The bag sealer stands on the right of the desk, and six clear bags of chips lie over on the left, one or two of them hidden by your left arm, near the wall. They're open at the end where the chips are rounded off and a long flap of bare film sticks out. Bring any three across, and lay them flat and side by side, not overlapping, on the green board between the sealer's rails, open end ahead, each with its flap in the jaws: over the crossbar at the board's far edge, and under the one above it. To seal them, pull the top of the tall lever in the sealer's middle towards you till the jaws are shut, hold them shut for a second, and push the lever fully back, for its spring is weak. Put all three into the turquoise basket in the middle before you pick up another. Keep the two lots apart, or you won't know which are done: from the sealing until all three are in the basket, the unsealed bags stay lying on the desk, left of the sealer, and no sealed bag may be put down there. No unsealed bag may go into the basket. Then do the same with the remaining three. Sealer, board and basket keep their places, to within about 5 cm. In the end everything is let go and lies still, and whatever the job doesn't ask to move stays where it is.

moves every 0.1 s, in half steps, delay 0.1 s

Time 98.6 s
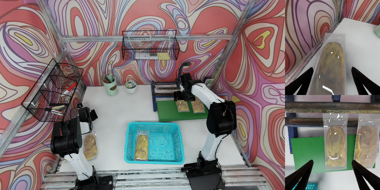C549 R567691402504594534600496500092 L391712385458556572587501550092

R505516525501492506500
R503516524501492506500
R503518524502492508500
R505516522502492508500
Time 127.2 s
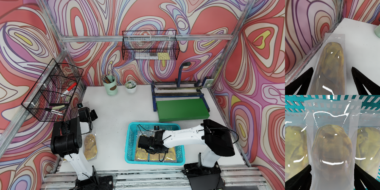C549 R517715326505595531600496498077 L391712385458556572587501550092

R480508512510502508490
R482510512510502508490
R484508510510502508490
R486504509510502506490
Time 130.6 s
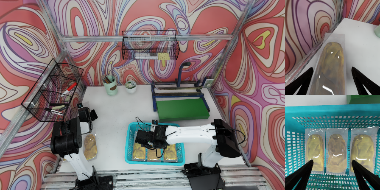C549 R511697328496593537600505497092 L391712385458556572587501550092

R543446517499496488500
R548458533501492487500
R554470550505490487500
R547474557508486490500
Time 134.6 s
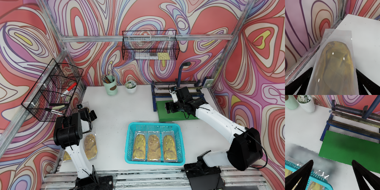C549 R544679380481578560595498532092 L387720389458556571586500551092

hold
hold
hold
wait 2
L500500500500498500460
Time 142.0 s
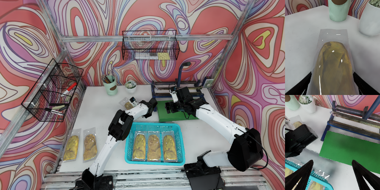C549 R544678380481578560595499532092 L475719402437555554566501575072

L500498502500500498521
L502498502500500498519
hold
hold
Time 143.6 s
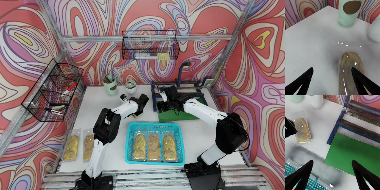C549 R530687386477582552590498543092 L461705392443566549569506572092

R427496532507482505500 L472470496498518480500
R427498530507482505500 L472474492498518482500
R420500529507480505500 L466480487498518482500
R403508535507478503500 L451484474494520483500
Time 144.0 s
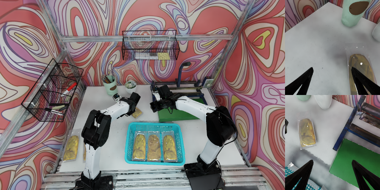C549 R520691390473582550587499550092 L453703389450572549574506567092

R423506525507480503500 L465476487501516484500
R425508520505480503500 L469472490502516483500
R423508523505480505500 L472478486502518483500
R404510531507478505500 L461484472499520484500
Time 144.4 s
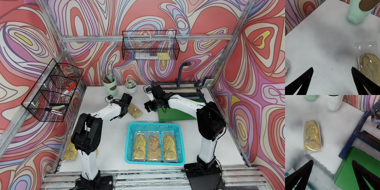C549 R510695394469583547582498557092 L445702384456576547577506563092

R422510519505482503500 L470482484501516487500
R423514514505482503500 L472478486503516487500
R420514517505480503500 L476480483505520487500
R405518523505478505500 L466486466501520487500
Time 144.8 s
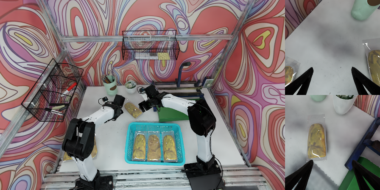C549 R499699396465582545578499563092 L438702378461579546581506559092

R423516514505482503500 L473480481506516489500
R424520508505482503500 L479478486508516488500
R420520509505480505500 L482482481506518489500
R403522515505478505500 L470486467504520489500
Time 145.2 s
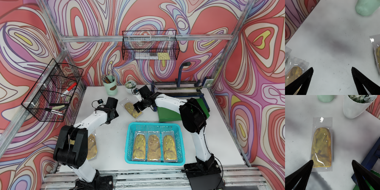C549 R489703399462582542573499568092 L432701372465582546584505555092

R424520508505482505500 L479482480506516490500
R451510500503486503500 L478482474506518490500
R477498499502492502500 L474486465506522490500
R482492504505494503500 L477490468504518491500
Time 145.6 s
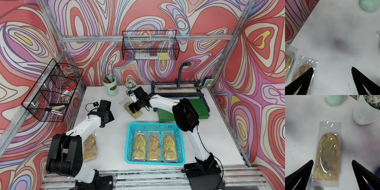C549 R481707400458581540568499573092 L426701366469584545586505550092

R482492504505494503500 L476486462507520492500
R484492503503494503500 L479486461507524492500
R484492503 L473496440505524493500
R488496503 L472496438505524493500
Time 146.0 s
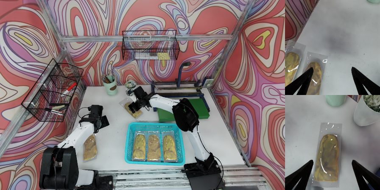C549 R479705400457580541567499574092 L419701355474585545589504545092

R494504499 L481500439505526493500
R497508497 L485504438503528493500
R500506498 L493510438503528493500
L498510441503528493500
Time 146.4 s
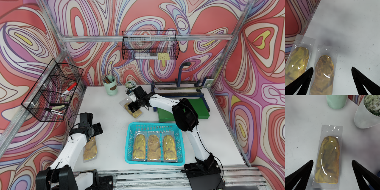C549 R479706400456580540566499575092 L414702345477586546592503540092

L506508462503524495500
L507508468503522495500
L508508472505520495500
L508508470505518495500
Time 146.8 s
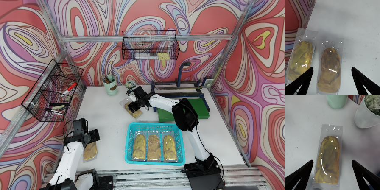C549 R479706400456580540566499575092 L412703337481587545594503533092

L510504479507516496500
L512502487507516496500
L510504490507514496500
L508502488507512496500
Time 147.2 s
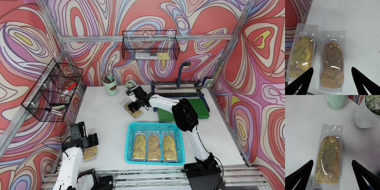C549 R479706400456580540566499575092 L411705332483588545596503529092

L508502490507510496500
L509502492507510496500
L509502492507510496500
L509502494509510496500
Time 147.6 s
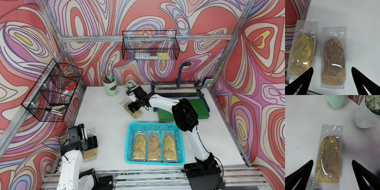C549 R479706400456580540566499575092 L411706329484588545596503527092

L508500498509510496500
L509498504509508496500
L510498508509508496500
L508496510509506496500
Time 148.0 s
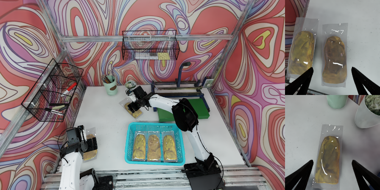C549 R479706400456580540566499575092 L411706327485588545596503526092

L508496510509506496500
L508496510509506496500
L506496511510506498500
L503494512508504498500
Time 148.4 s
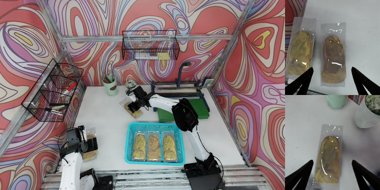C549 R479706400456580540566499575092 L412706327487588546597501525092

L500494510506502501500
L498494509
L497496507
hold
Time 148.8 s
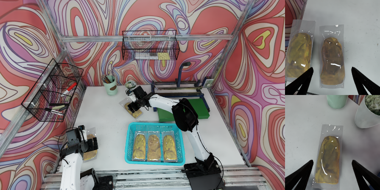C549 R479706400456580540566499575092 L412706328488587548597500523092

hold
hold
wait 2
R495512497500508500500 L500514500
R490524492500512500500 L498526502
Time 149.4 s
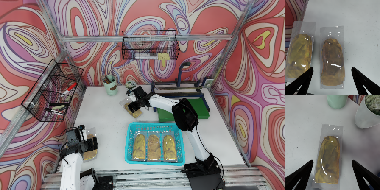C549 R478706400456580540566499575092 L412706329488586549597500523092

R486544493500516500500 L499544504
R489562494500518498500 L497550507
R496566501499518496500 L498544509
R506566507497516495500 L495532513
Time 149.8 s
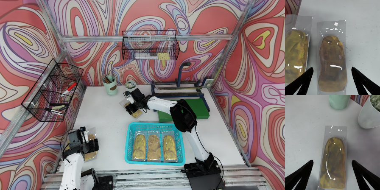C549 R474709398455579542569500573092 L412713328489587547597500523092

R508556509499512496500 L495522515507498503500
R508546510500510498500 L493516516507498503500
R508540509500508498500 L496516511
R508540507499508496500 L498516509
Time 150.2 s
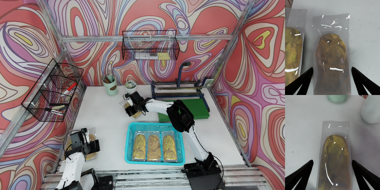C549 R474714399457579543571500571092 L412717330489587548597500523092

R510542506499506496500 L497516507
R509544504499506496500 L497516505
R509544504499506496500 L499516504
R511538504499506496500 L498512502
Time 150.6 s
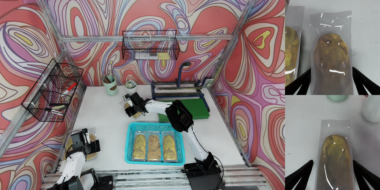C549 R473717399457579544571500570092 L412720330489587548597500523092

R511532502497506495500 L498506502
R511526502497506495500
R511524502499506494500
R511522502499506496500 L500504498
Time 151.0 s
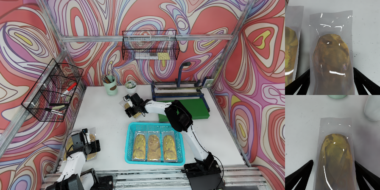C549 R473719399457579544571500570092 L412721331488586549597500523092

R511522502499506496500 L502504498
R508520500497504497500 L501504496
R508518498 L501504496
R506512499
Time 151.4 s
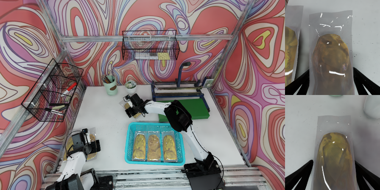C549 R474720400459580544573499569092 L412721331488586549597500523092

R504504499
hold
hold
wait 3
R502500500500500500460 L500500500500500500460
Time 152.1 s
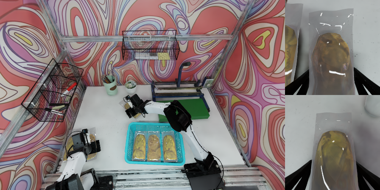C549 R474721400460580544573499568092 L412721331488586549597500524092

R502500500500500500460 L500500500500500500460
R502500498500500498460 L500500500500500500460
R502500498500500498460 L500500500500500500460
R502500498500500500460 L500500500500500500460
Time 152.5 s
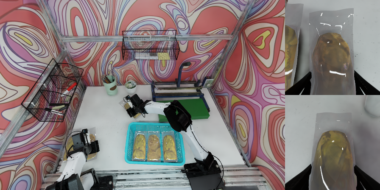C549 R474721400460580544573499568072 L412721331488586549597500524077

R502500500500500500460 L500500500500500500460
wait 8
R503500497
R503500497
hold
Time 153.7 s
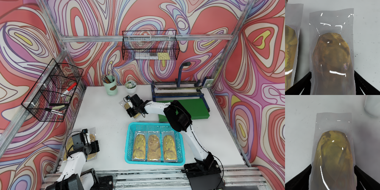C549 R474721400459579545573499568072 L412721331488586549597500524077

R502500498
R501502496
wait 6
R505476497 L500478502
R509450496 L500456502
R530424496500504498490 L503438516
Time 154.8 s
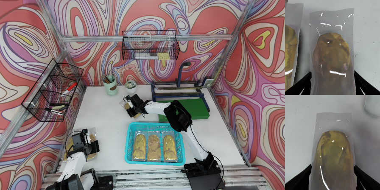C549 R475721399460581544573499568072 L412721330488587548597500524077

R545400501502506502490 L505424534
R557392508508510509490 L509440543498500498490
R563390525513514514490 L509462543
R566402533516514515490 L509480543493498497490
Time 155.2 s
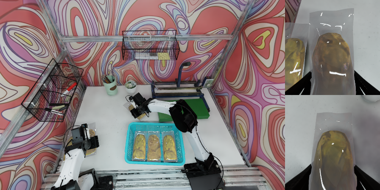C549 R486716393468587538575499567072 L413712335489586549598500522077

R536422533516510515490 L505484532
R535432529515508513490 L504478538
R538432526517508515490 L506474548502496502490
R554428523517510513490 L511472559500498500490
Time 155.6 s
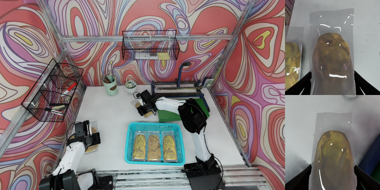C549 R498712393471588539579499561072 L415711339490589545598500522077

R536424533520508516490 L507474550
R533420540522508518490 L509474549
R540428534522508516490 L514478548
R555434527519508514490 L521478559500498502490
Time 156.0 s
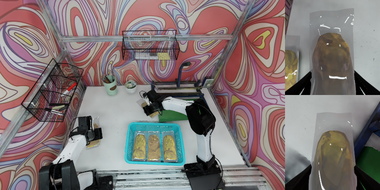C549 R509709392474588540583499556072 L418710345491589544598499522077

R532434534521506514490 L512478548
R531432538522506516490 L513478550
R536438535521506514490 L519480551502494500490
R548444531521506512490 L526482556
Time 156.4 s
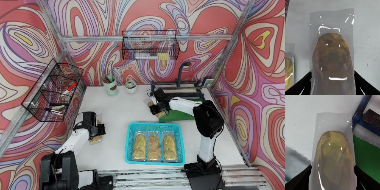C549 R520707391478588541586498551072 L421709352491590543598500521077

R559442534521508512490 L534482562500496500490
R559440538523508513490 L538482563
R544444535523506513490 L534484554
R544448535523506513490 L541486557500494500490
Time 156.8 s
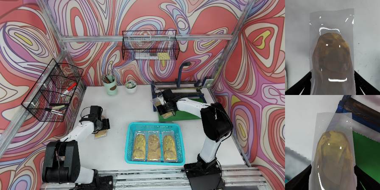C549 R534706390482589542590498544072 L428708361492590542598499520077

R547448539523506513490 L545486558498494500490
R536448541523504511490 L540488553
R538448545525506511490 L544488552
R537448541525504511490 L547490549500494502490
